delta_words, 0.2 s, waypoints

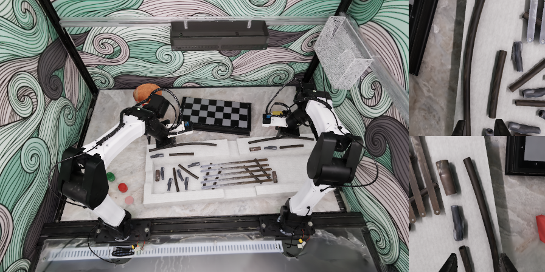R 312 774 530, -28 95 13, 9 -11 99, 36. L -116 772 485, 34 92 21, 20 15 -97, 25. Camera 918, 1 83 55, 100 -1 0

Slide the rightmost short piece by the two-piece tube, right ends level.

R down 1 near 17 tipnear 6 ccw 6 tipright 3 close 1 L right 9 down 4 near 6 tipnear 1 cw 5 tipleft 3 close 1
